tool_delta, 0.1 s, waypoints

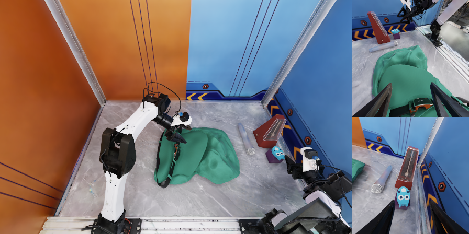R 534 646 313, 5 28 96, 96 -27 3, 69. L 47 605 405, 81 50 -30, -34 0 -94, 75. Camera 793, 0 76 65, 100 0 0

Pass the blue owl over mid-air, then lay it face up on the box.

done
